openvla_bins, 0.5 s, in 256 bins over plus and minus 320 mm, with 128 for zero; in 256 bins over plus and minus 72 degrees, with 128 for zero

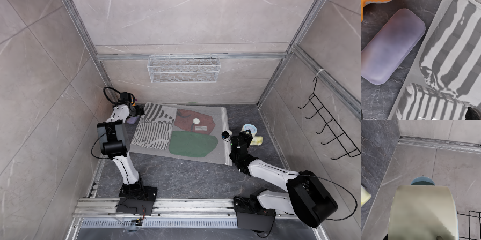R 377 84 824, 59 -52 62, 1 -76 -65, 49. L -306 -41 998, -2 11 99, 95 -29 5, 90. Camera 884, -1 -62 -78

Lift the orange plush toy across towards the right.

144 149 112 129 143 162 20 79 137 140 144 125 144 255
